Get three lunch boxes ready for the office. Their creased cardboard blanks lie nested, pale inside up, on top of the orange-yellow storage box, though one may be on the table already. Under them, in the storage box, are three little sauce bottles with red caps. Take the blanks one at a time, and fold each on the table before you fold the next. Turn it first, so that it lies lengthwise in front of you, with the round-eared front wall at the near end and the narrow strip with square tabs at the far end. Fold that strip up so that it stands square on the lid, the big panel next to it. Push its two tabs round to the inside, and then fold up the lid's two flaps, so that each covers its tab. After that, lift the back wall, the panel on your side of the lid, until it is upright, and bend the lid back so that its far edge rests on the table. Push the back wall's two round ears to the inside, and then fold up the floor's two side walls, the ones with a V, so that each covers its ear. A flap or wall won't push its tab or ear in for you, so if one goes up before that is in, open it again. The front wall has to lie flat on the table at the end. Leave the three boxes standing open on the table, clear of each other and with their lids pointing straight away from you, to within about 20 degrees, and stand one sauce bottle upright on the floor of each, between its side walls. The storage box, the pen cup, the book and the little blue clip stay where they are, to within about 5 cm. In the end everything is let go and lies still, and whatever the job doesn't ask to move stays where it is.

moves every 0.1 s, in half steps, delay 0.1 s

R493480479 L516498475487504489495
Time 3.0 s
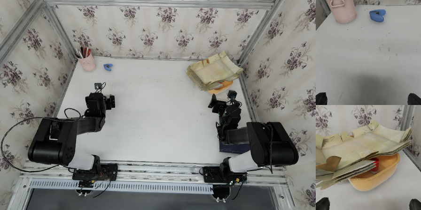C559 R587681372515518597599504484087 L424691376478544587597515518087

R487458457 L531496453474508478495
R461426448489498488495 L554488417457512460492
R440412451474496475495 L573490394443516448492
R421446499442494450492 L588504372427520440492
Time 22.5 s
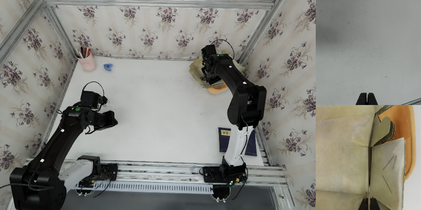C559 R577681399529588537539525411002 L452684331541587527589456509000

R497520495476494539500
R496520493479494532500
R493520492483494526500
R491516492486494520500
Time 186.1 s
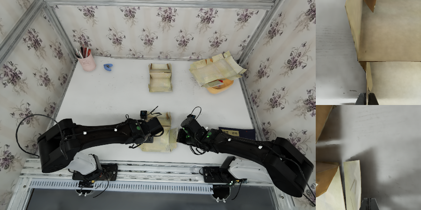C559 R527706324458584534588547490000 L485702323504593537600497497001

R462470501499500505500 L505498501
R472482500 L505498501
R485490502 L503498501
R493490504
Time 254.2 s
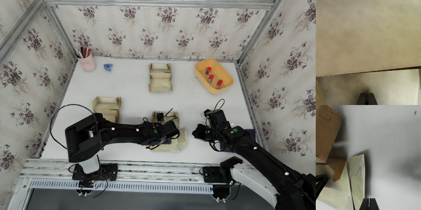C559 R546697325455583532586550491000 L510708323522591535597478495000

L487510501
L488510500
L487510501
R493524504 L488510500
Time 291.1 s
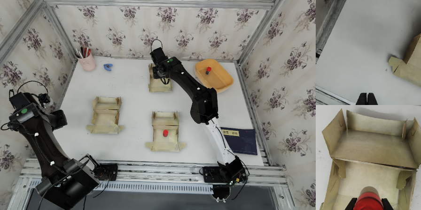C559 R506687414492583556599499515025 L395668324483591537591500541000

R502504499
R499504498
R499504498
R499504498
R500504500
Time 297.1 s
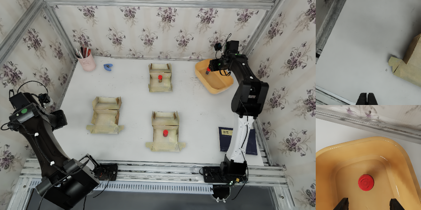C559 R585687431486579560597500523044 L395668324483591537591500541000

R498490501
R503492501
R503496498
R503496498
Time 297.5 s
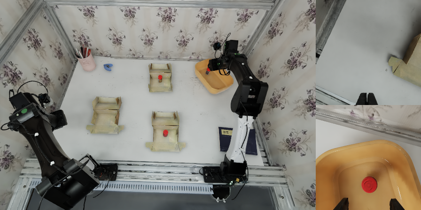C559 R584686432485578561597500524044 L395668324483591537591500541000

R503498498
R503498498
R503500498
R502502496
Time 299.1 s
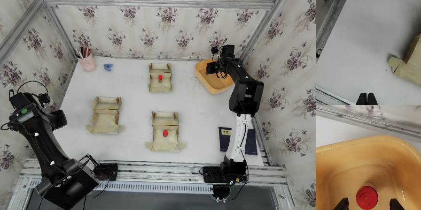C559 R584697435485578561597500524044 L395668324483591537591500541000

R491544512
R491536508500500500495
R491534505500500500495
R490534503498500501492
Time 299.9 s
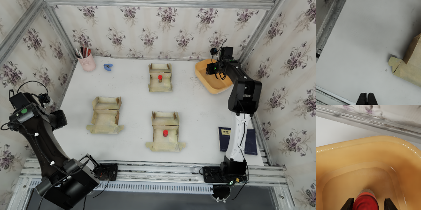C559 R584700436485577562597499524031 L395668324483591537591500541000

R492524498498500501492
R496510500498500501492
R501506497498502501492
R502506496497502499495
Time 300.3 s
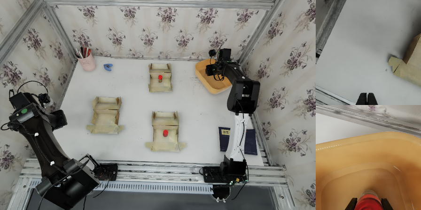C559 R583702437485577562597500524025 L395668324483591537591500541000

R501508495497500499495
R504476486497500499506
R505446476
R510398460
R512352445
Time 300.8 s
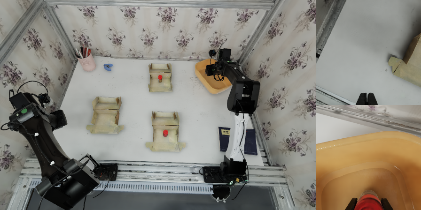C559 R583702436485578561597500524025 L395668324483591537591500541000

R516320447
R520302454509500500500
R510324462511498499500
R496356456509496500500
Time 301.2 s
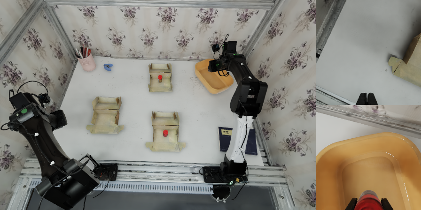C559 R583685429484580558597501524025 L395668324483591537591500541000

R457402441506490499500
R428426430506484499500
R386440420506478499500
R362436427513474499500
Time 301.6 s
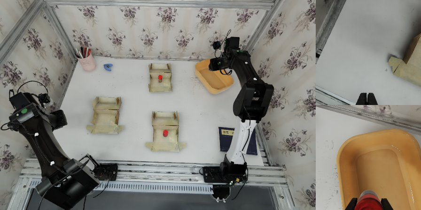C559 R577678420482582554596503528025 L395668324483591537591500541000

R358430433519474501500
R367430435522476502500
R373430439522480502500
R373432439520480503500
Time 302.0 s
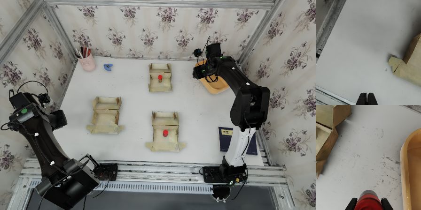C559 R551678406473583549590503544025 L395668324483591537591500541000

R371436440521480504500
R370438438519480505500
R372442437517482506500
R372440437517482506500
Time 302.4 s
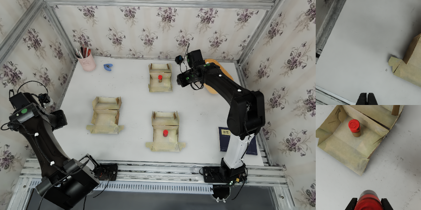C559 R528677393466582546582502557025 L395668324483591537591500541000

R372440437516482507500
R373442434516482507500
R372442437516482507500
R370442441515484510500
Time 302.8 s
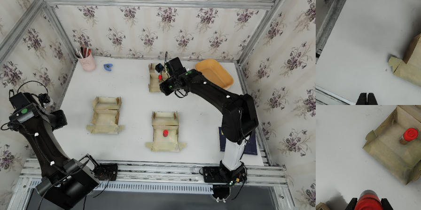C559 R505677380460582540573502569025 L395668324483591537591500541000

R367442444515484510500
R364450446512484509500
R364464444508482507500
R365470441506482506500
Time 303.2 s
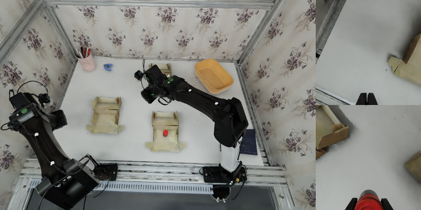C559 R481674367452580537562501578025 L395668324483591537591500541000

R370472438505482504500
R372470437505482504500
R371470435504482502500
R373472434504482502500
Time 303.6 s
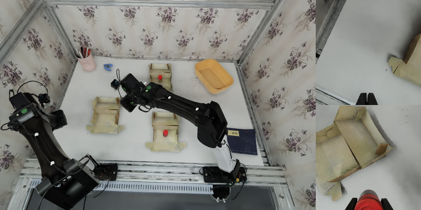C559 R457674355446579531551501586025 L395668324483591537591500541000

R382504445503484501500
R396536455502486499500
R435560482501494497500
R466566505
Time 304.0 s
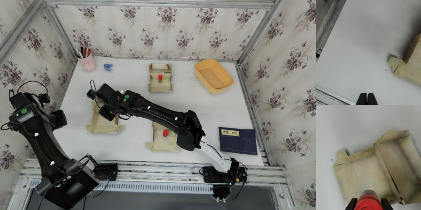C559 R435678345441577525540501591025 L395668324483591537591500541000

R490540515
R491508524506504506500
R489486525508504509500
R490480522508504509500
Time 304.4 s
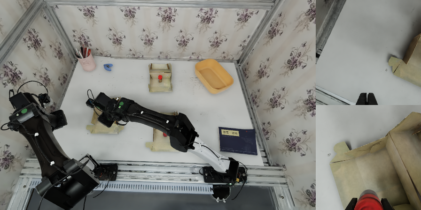C559 R432689343445580522539502592025 L395668324483591537591500541000

R494480522507504508500
R496480521506504506500
R496482518506504506500
R497482520506504506500
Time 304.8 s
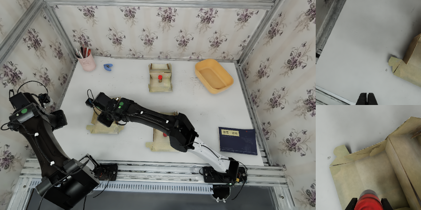C559 R432689343444580523539501592025 L395668324483591537591500541000

R496480518506504506500
R499482514505502504500
R501484511
R499486507
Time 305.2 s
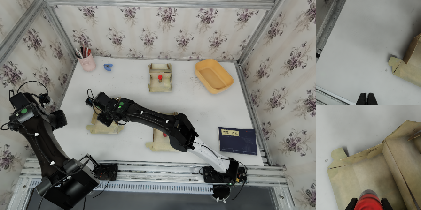C559 R431689345443579525541500591025 L395668324483591537591500541000

R499486503
R498488501
R497488499
R497488499
R499490498
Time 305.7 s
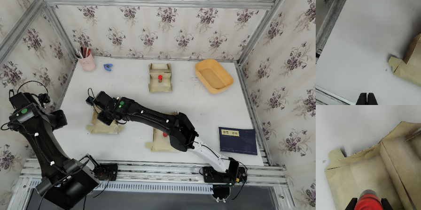C559 R431688346443578526541500591025 L395668324483591537591500541000

R499494498
hold
hold
hold
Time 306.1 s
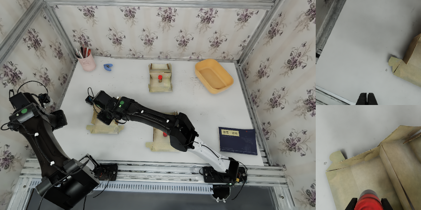C559 R431687346442578526541500591025 L395668324483591537591500541000

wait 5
R503502498
R503502498
R497514499
R494526501
R489544504
R483564507
R477582508
R475596509
R477586508
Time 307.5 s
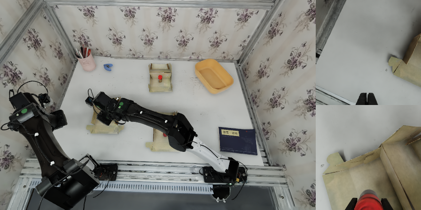C559 R429692347442577526541500591025 L395668324483591537591500541000

R479566507
R480536505
R480520505
R481512504501500506500
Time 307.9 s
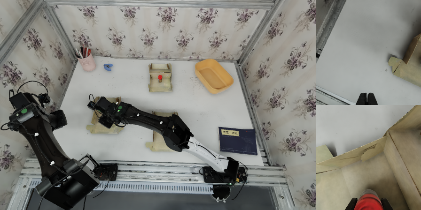C559 R429701347444579525541500591025 L395668324483591537591500541000

R486516503
R489522501
R491526500
R493526499
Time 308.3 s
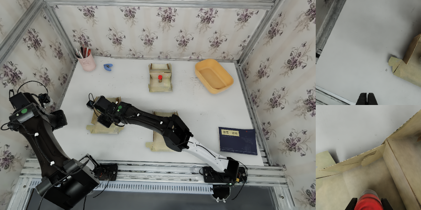C559 R427700348443578526541500591025 L395668324483591537591500541000

R495526499
R495522499
R497518499
R499512498
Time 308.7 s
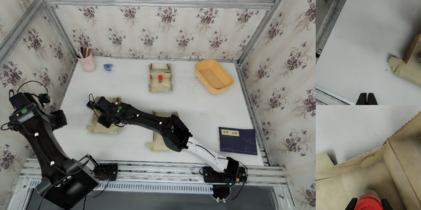C559 R427702348443578526541500591025 L395668324483591537591500541000

R499508498
R502508499
R502508499
R502508499
R502508499
R502506499
R502506499
R502506499
R502506499
R503506501
R502506499
R502506499
R502506499
R502506499499500498517
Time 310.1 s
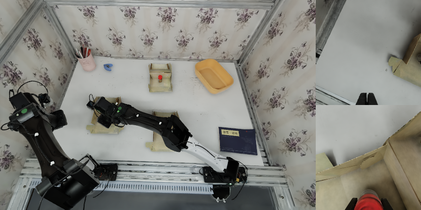C559 R426702348442577526541500591025 L395668324483591537591500541000

R502506499499500498517
R508488498499500498511
R510454497
R519420489
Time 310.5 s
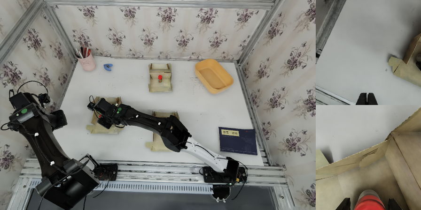C559 R426705348443578526541500591040 L395668324483591537591500541000

R531386485
R554346474
R568306470
R598310462503504505500
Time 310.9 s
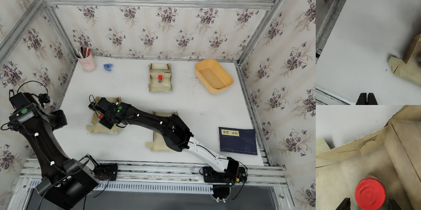C559 R432701346448582524541500591040 L395668324483591537591500541000

R621334461501506506500
R644384457498510501500
R648416462498512501500
R644428466501512502500
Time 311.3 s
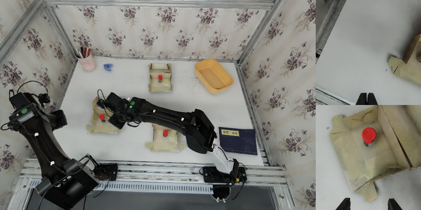C559 R452684337452585522543501590040 L395668324483591537591500541000

R642426467501512502500
R640420467502512503500
R644422466502514503500
R653434461502514499500
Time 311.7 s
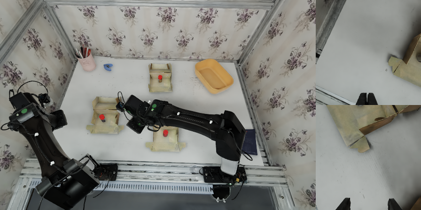C559 R475679330458588522548501588040 L395668324483591537591500541000

R660444457499514494500
R663452455498514492500
R665458454497514490500
R645466459497510490500
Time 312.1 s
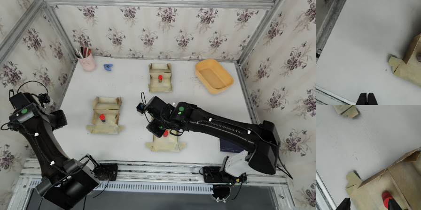C559 R498672324462590523554502584040 L395668324483591537591500541000

R623474465497508490500
R588482473498506492500
R570490477498504492500
R547490482
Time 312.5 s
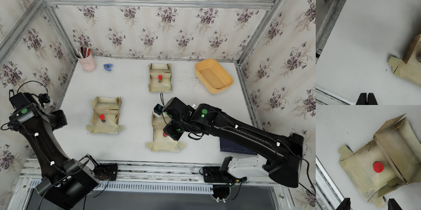C559 R514669319467592522558501581040 L395668324483591537591500541000

R535488489
R526486492
R522486494
R520484495
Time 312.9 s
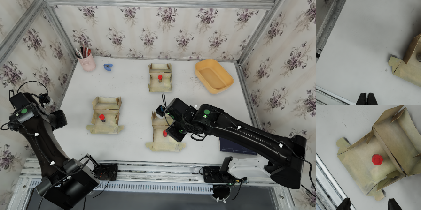C559 R516670319469593521558501581040 L395668324483591537591500541000

R520484495506500503500
R517486497
R511492499
R504498500
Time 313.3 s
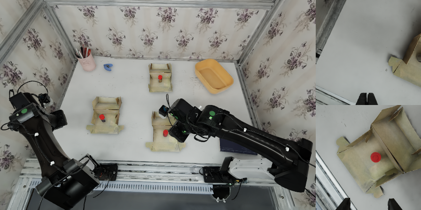C559 R518668318467592523559501581040 L395668324483591537591500541000

hold
hold
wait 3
L500500500500500500540
L500500500500500500540
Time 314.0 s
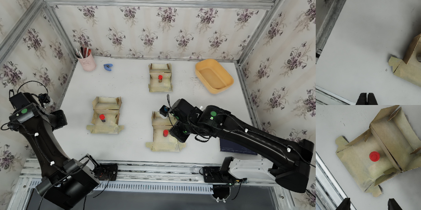C559 R519668318468592524558500581040 L395668324483591537591500541009

L500500500500500500523
hold
hold
hold
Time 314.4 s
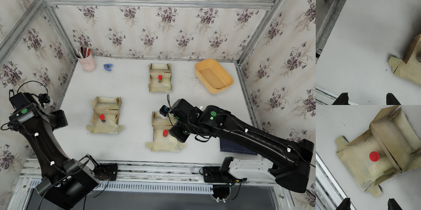C559 R519668318468592524558500581040 L395668324483591537591500541040

hold
hold
hold
hold
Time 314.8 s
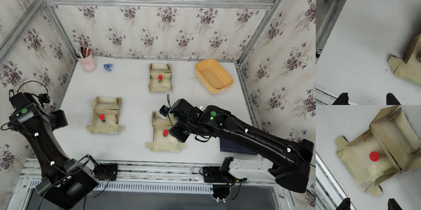C559 R519668318468592524558500581040 L395668324483591537591500541040

hold
hold
hold
hold
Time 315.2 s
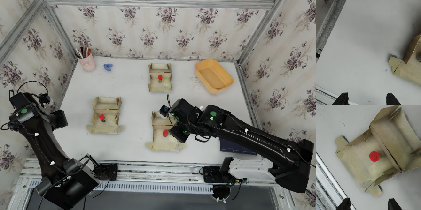C559 R519668318468592524558500581040 L395668324483591537591500541040

hold
hold
hold
hold
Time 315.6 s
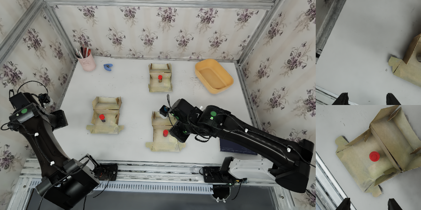C559 R519668318468592524558500581040 L395668324483591537591500541040

done
